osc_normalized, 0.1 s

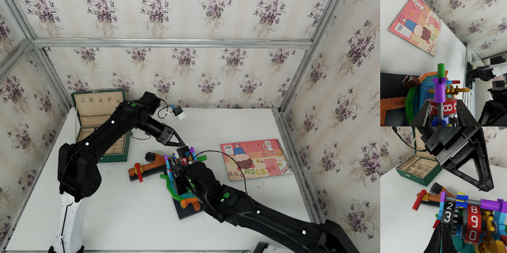R 269 -28 194, 72 54 -44, 55 -83 -12, 0. L 375 -39 196, -22 -83 -51, -70 -23 68, 33. Camera -113 -62 867, 65 -1 -76, 0 -100 2

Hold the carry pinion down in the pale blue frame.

[0.000, 0.000, 0.000, 0.000, 0.000, 0.000, 1.00, 0.000, -0.001, -0.003, 0.001, -0.005, -0.003, 0.29]
